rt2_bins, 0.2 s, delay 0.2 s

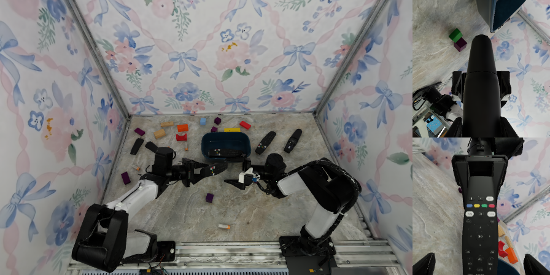R 267 -19 147, 14 99 -2, 71 -8 69, 83. L 264 78 161, 22 -92 -32, 71 -8 70, 37. Camera -118 68 882, 61 0 -80, -3 -100 -2

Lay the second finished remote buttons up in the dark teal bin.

0 126 134 127 128 128 132 33 128 129 128 128 128 128 255
